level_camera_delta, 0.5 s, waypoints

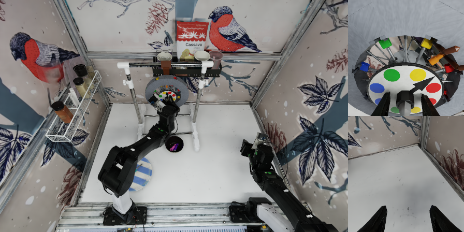R 429 739 416, 22 39 89, 96 7 -27, 58. L -26 585 593, -5 2 100, 70 -71 5, 39. Camera 894, 1 77 63, 100 -1 0

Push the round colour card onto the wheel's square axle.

R500500500500501500501 L499500466501499500499
